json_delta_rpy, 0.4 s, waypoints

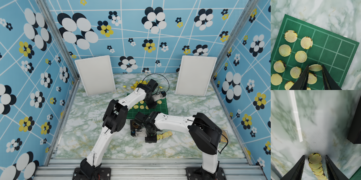R 198 -19 13, 0 0 -100, 100 -1 0, 51. L 425 -60 28, 12 -37 -92, -94 -33 1, 32. Camera -114 62 882, 62 1 -78, 0 -100 -1

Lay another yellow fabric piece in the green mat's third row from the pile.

{"right": {"position": {"x": -1.4, "y": -2.5, "z": -0.2}, "rotation": {"roll": -0.4, "pitch": 0.3, "yaw": 0.0}, "grip": 0.25}, "left": {"position": {"x": -0.3, "y": -0.2, "z": -0.5}, "rotation": {"roll": 0.0, "pitch": 0.1, "yaw": 0.0}, "grip": 0.48}}
